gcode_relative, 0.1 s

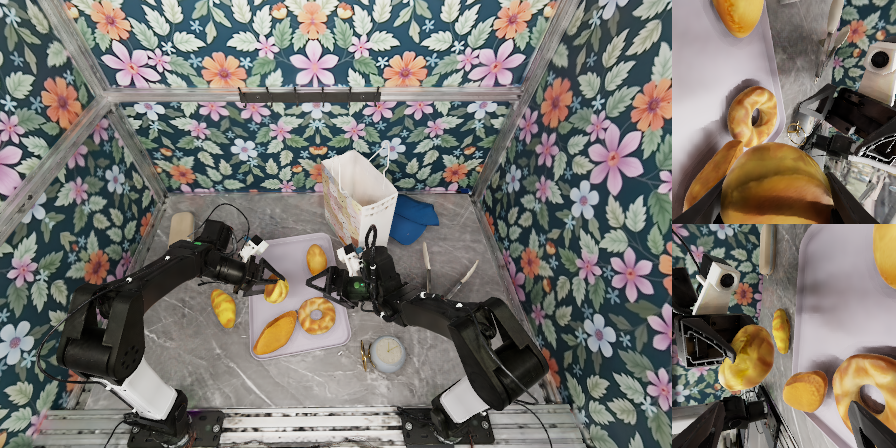R 285 -17 139, 23 89 -39, 13 -43 -89, 90. L 298 99 141, -2 -85 -52, -7 -52 85, 61. Camera -124 -52 893, 63 -1 -77, -1 -100 0

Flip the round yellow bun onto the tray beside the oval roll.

T1 G91 G1 X-4.8 Y0.7 Z5.0 A3.9 B-0.6 C0.0 S89.8
T2 G91 G1 X0.2 Y-2.6 Z4.5 A-3.7 B-1.2 C0.1 S54.7
